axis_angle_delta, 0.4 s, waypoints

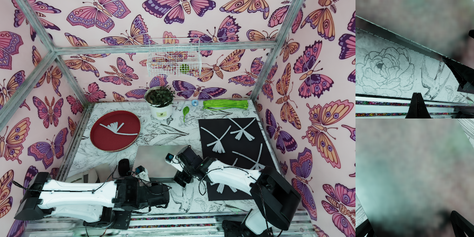R 226 -1 55, 27 44 -86, 92 -39 10, 92. L 104 91 110, 41 -18 -89, 41 -84 36, 0. Camera -102 -29 881, 62 6 -78, 8 -100 -2

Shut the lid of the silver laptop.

right position: -1.5 -0.4 1.2; rotation: -0.74 0.61 -0.29 6.7
left position: 0.0 0.0 0.0; rotation: -0.08 0.27 0.96 0.2
